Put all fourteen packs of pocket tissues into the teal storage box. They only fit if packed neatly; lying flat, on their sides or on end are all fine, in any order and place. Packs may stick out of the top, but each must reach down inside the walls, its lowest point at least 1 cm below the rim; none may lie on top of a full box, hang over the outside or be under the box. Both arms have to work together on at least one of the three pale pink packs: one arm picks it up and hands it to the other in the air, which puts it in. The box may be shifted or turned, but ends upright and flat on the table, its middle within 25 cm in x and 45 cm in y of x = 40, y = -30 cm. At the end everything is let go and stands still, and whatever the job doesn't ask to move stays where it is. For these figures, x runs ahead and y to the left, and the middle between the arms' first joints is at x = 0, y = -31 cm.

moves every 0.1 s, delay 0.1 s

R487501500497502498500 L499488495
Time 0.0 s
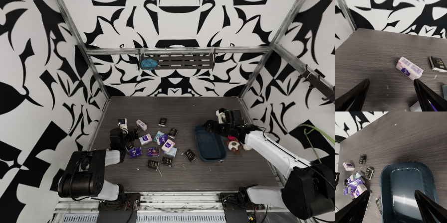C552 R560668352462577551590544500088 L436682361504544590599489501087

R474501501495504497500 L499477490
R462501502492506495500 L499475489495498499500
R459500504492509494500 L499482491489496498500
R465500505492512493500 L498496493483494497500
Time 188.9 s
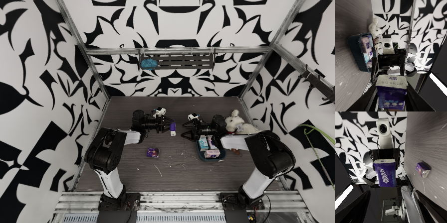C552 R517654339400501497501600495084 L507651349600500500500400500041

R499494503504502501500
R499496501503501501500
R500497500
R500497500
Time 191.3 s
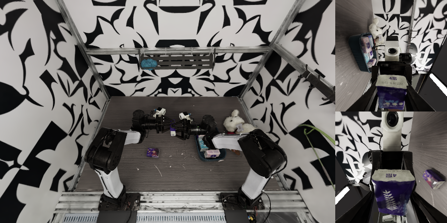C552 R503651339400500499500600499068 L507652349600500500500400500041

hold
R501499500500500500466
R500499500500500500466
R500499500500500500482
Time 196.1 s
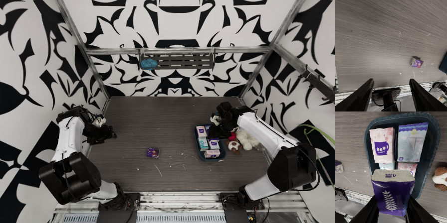C552 R563670336479598502598521507041 L417661330525596515594472522070

R519515490496499484490 L470502486498499516500
R515515491496499485490 L473502486498499514500
R512514492496500487490 L478504486497499511500
R510511494496501490490 L486505487497499507500
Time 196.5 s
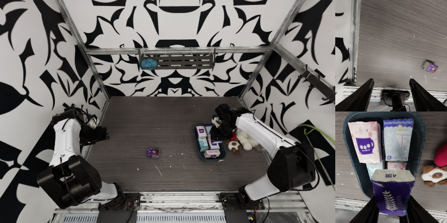C552 R568673336492600502599507508041 L407660328509598516596487524070

R507508494496501494490 L489505488497500506500
R505506494496501496490 L491504489497500505500
R503505493496501497490 L491504489497500505500
R503505493496501497490 L491504489497499505500
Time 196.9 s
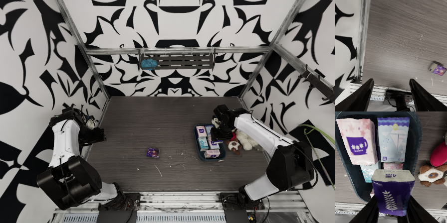C552 R569675336497600503600503508041 L403661327503599515597494525070

R503504492496501498490 L492504488497499505500
R502504492496501498490 L492504488497499505500
R502503493496501498490 L494503489498500504500
R501501495497501499490 L497503490498500502500
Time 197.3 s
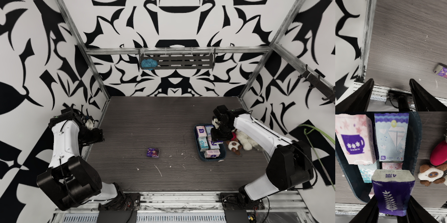C552 R570675335499600501600501508041 L401661326498599515596498526070

R501500497 L499503491
L501503491
L501503491
L501503491
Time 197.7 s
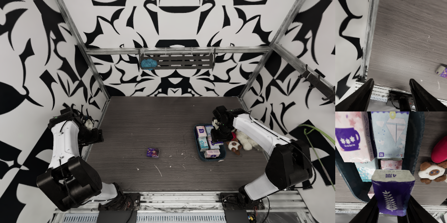C552 R570676334500600498600500507041 L400661326497599515596499526070

R499498501 L501502492
R499498502 L502501494
R499498501 L502501496
R499498501 L501501498
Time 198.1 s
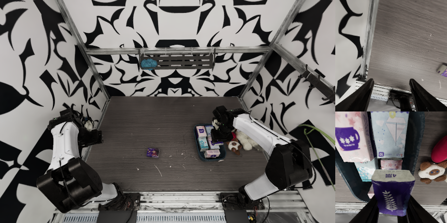C552 R570676334500600498600500507041 L400661325496599514596500526070

R499498501
R499498501
R499498501
R499499501
R500498501
R499499501
R499499501
R500499501
R500499501
R500499501
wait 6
R499507502
R498515503500499500490
R499522502
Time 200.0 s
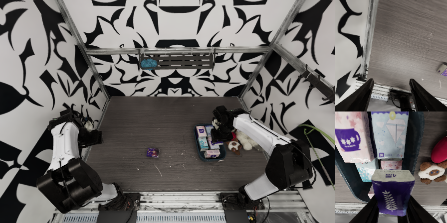C552 R570676334499600499600501507041 L400662324496599514596500526070

R500528498
R501530496497499499490
R501529497497499499490
R501526498497499499490
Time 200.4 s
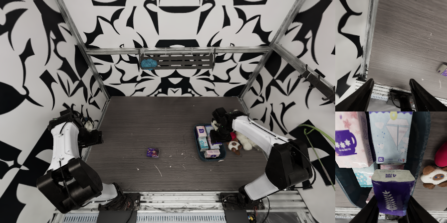C552 R570680335499600501600501507041 L400662324496599514596500526070

R501523497497499499490
R501519497496499499490
R501516495496499499490
R501514495496499499514
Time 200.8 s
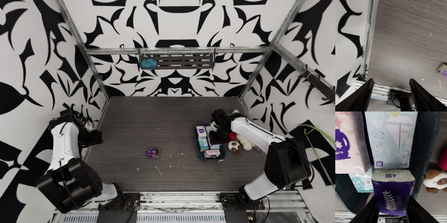C552 R569683336499600502600501507041 L400662324496599514596500526070

R502513494496499499513
R502513493495499499509
R502513492495499499500
R502512493495499499500
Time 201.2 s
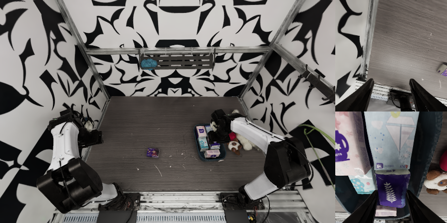C552 R569684336499600502600501507053 L400662324496599514596500526070

R501508495497499499500
R500489498
R500473500
R495456500501494500500
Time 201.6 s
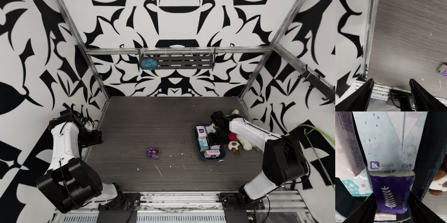C552 R570686334500600498600500508053 L400662324496599514596500526070

R489444500502489501500
R476453494502484502500
R466465489501481502500
R466479486500483501500
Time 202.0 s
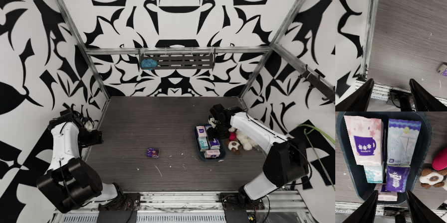C552 R565674336499600501598501518053 L400662324496599514596500526070

R464486489500483502500
R462489493501483502500
R464492496501484502500
R461494496501484502529
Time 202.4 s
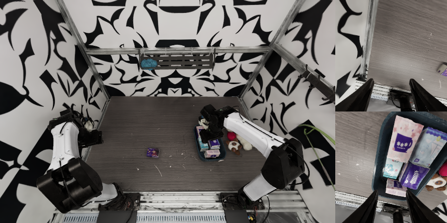C552 R555671333498600501594502535053 L400662324496599514596500526070

R459495496501483502529
R462494497502485502515
R460494497502484503500
R459494497502483503500
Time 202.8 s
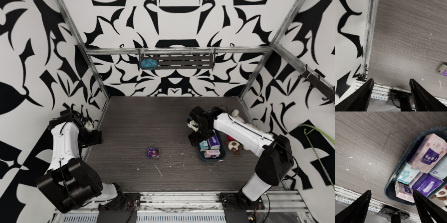C552 R541671331496600501585502553081 L400662324496599514596500526070

R462494498502484503500
R459495497502483503500
R458495497502482503500
R461495498502484503500
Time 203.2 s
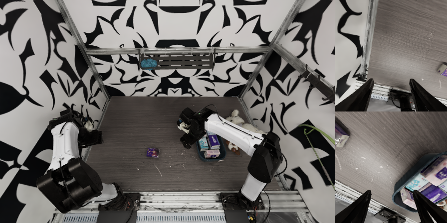C552 R529671331494600502574503567081 L400662324496599514596500526070

R459495496501483503500
R458495496501482503500
R462495496501483503500
R460496494501482503500
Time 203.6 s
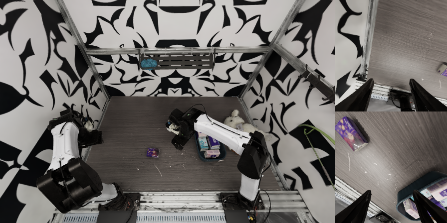C552 R516671330491600503561503579081 L400662324496599514596500526070

R460496493501482502500
R462495495501483502500
R461497493501482502500
R461499492500481502500
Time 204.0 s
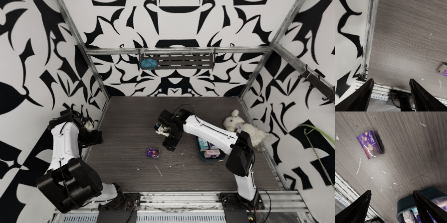C552 R503671329489599503546502589081 L400662324496599514596500526070

R465499493500483501500
R463503492500482501500
R465506491500482501500
R469507492500483501500
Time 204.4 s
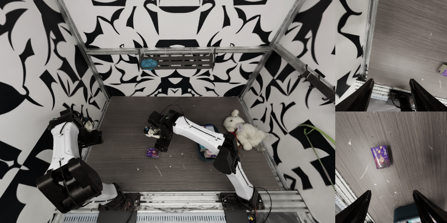C552 R490672329486599503529501596081 L400662324496599514596500526070

R475511491500485501500
R481512493499487501500
R484512494499489501500
R484509496500490502500
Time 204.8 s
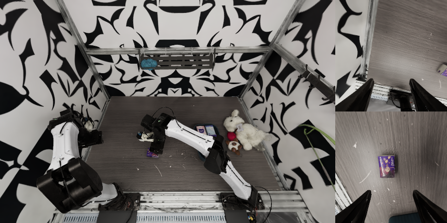C552 R483676328486599502515501599081 L400662324496599514596500526070

R488505496500493502500
R490504496500494502500
R491503498500494503500
R491505498500494503500
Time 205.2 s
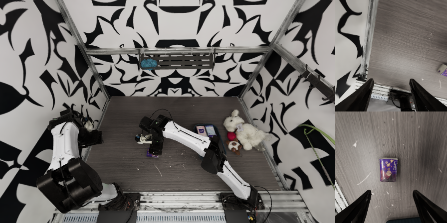C552 R481679327486599501508501600081 L400662324496599514596500526070

R491508498500494502500
R493511497499495502500
R493512497499495501500
R494509496499496501500
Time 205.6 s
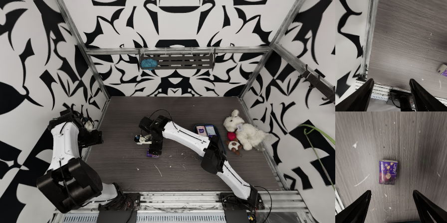C552 R480681328485599501503500600081 L400662324496599514596500526070

R494504497499498502500
R495502496
R496502496
R496500496
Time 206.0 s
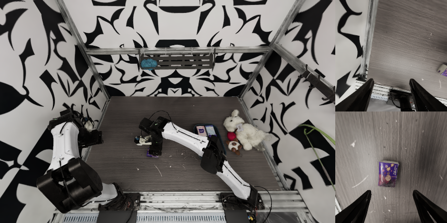C552 R480683328485599500502500600081 L400662324496599514596500526070

R496499496
R497499496
R498499497
R499499498
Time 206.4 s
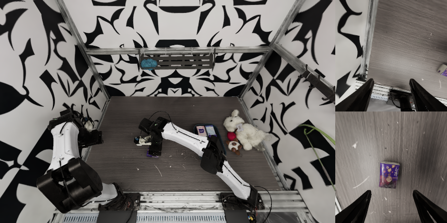C552 R479683327484599500501501600081 L400662324496599514596500526070

hold
hold
hold
R496513499500507500500
R492527497500513500500
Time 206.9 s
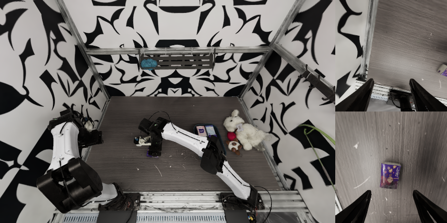C552 R479683327484599499501501600081 L400662324496599514596500526070

R493526497500513500500
R491525500502511501500
R489525505503509502500
R491527508503507502500
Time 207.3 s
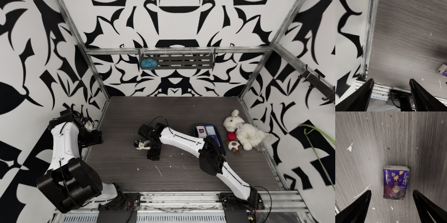C552 R477692323485599498509504599081 L400662324496599514596500526070

R493527508503505501500
R496521507503504500490
R498515506502503499490
R499509505502502499494
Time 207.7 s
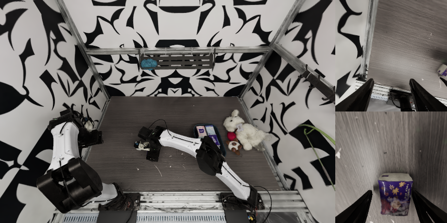C552 R476698324483598499513503599075 L400662324496599514596500526070

R500507505502502499500
R500507504502502498500
R501507504502502498500
R502507503501502498490
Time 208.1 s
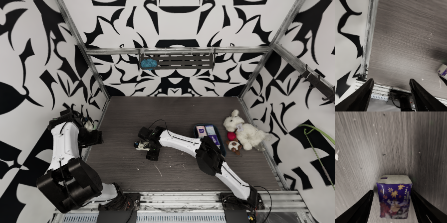C552 R475698324482598500513503599072 L400662324496599514596500526070

R501503503501501499490
R500501502501501499494
hold
hold
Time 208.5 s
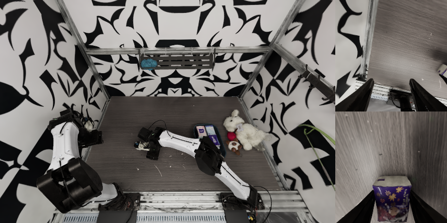C552 R475699325483599502515501599062 L400662324496599514596500526070

hold
R500501500500500500472
R500501500500499500472
R501501500500499500485
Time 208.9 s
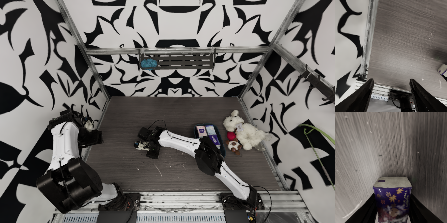C552 R475699325483599502515501599045 L400662324496599514596500526070

R501501499500499500493
R501501499500500500493
R501501499499500500493
R502488499
R502475499
R503456500500505500490
R503440500501510501490
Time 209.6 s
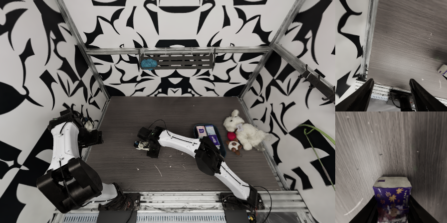C552 R475697325484599501515501599041 L400662324496599514596500526070

R513435500500517500490
R523434499499522499490
R537444500499524499490
R545447503501524500490
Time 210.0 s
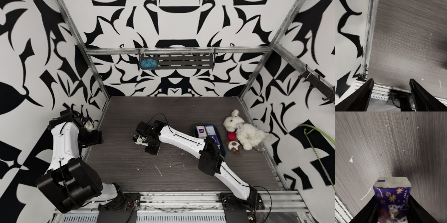C552 R477685325485599503528502596041 L400662324496599514596500526070

R541452504502521502490
R541459512503522504490
R542470514503522504490
R539478513503520504490
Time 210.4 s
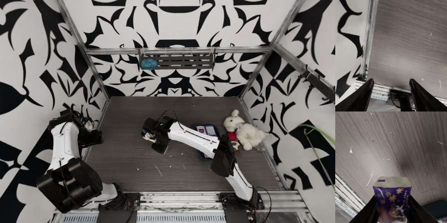C552 R490676324489599504547502588041 L400662324496599514596500526070

R537478514505521505490
R536477515506521506490
R534477514506519506490
R536477515506520506490
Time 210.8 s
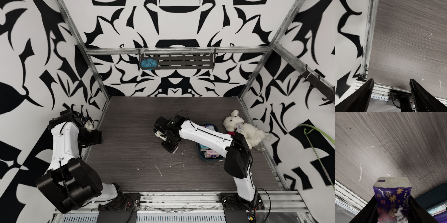C552 R503676326492600505563501578041 L400662324496599514596500526070

R538478516506521506490
R536480514505519505490
R538480514506520505490
R539481514506520505490
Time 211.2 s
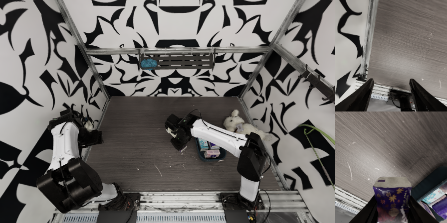C552 R516675328493599507576500565041 L400662324496599514596500526070

R537482512505519504490
R539482513505520504490
R540483512505520503490
R538485510505518503490
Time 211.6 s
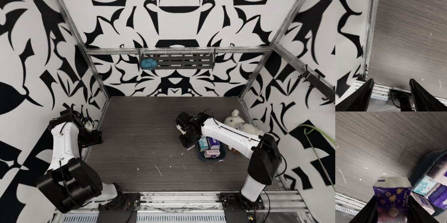C552 R527674331494599510587501549041 L400662324496599514596500526070

R540485511506519503490
R540487511506519503490
R537487511506518502490
R533489510505516502490
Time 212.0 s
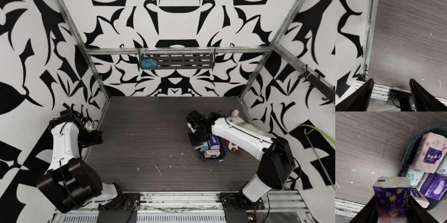C552 R540674333496599511595500532041 L400662324496599514596500526070

R527490509505513502490
R524491507505511502490
R520490507505510502490
R514489506506507502490
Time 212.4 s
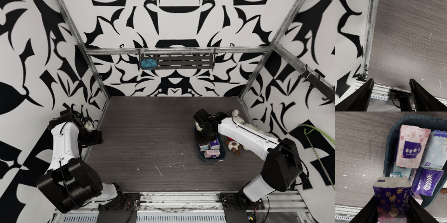C552 R548675334498599511598500520041 L400662324496599514596500526070

R511490506506506502490
R510492506506506501490
R510493506505507501490
R511493507505507501490
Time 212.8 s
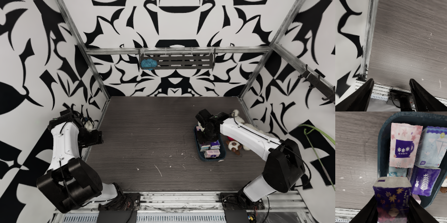C552 R550676335498599511599500515041 L400662324496599514596500526070

R511494507505507501490
R510494506505506501490
R508492505505504501490
R506490505505503501490
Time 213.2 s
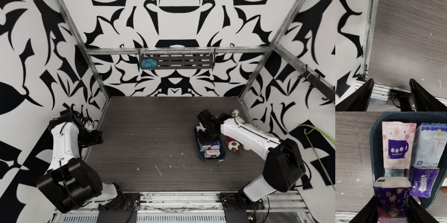C552 R552678335499599512599500511041 L400662324496599514596500526070

R505488505506503502490
R505488505505503501490
R505488504505502501490
R505487504505502501490
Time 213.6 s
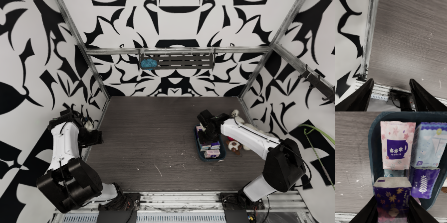C552 R552678335499599512599500510041 L400662324496599514596500526070

R504489504505502501490
R502493502503501501490
R501498501
hold
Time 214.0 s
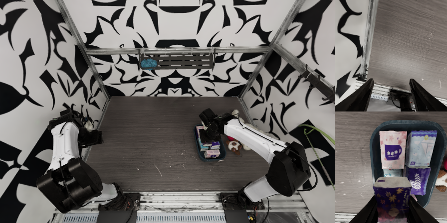C552 R553675336498599516600501509041 L400662324496599514596500526070

R501502499
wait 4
R500510500
R500519500
R500526501
R498526503
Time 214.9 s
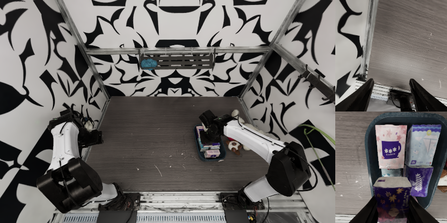C552 R554678335499599515600500508041 L400662324496599514596500526070

R497524506
R496522506
R496518506
R497514505
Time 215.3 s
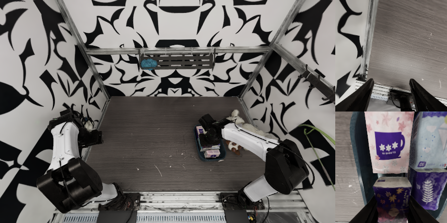C552 R555685335499599515600500508041 L400662324496599514596500526070

R497510504
R498507503
R498505503500500500514
R498505502500500499513
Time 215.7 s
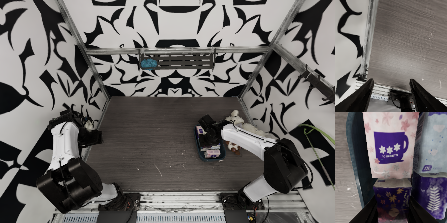C552 R554687336498599516600501508043 L400662324496599514596500526070

R499505501500500499509
R499505501
R499504500
R499503499
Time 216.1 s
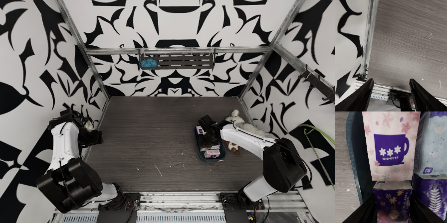C552 R554688336498599517600500508053 L400662324496599514596500526070

R500486499
R500471499
R502451500499500500500
R504436500
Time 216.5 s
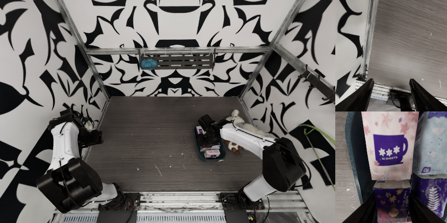C552 R554685337499599516600500508053 L400662324496599514596500526070

R512436500498500501500
R521442498497500500500
R525456497495500500534
R523465496494498500534
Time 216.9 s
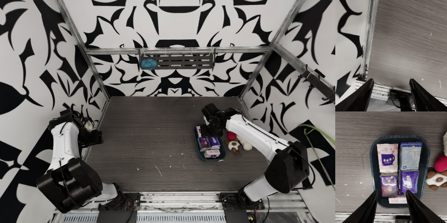C552 R555670340499598518600500506053 L400662324496599514596500526070

R513477493495497501518
R505486492496496501500
R499494491496496501500
R497494494498497502500
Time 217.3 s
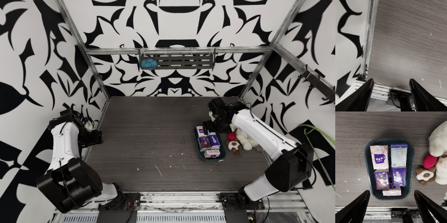C552 R562662341501599515600498505086 L400662324496599514596500526070

R497494496499497502500
R496494497499498503500
R496494498500498502500
R497495499
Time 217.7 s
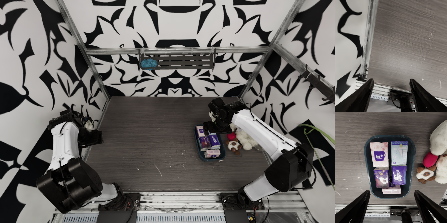C552 R562662340500599513600499507086 L400662324496599514596500526070

R499497500
R500498500
R500498500
R500498500
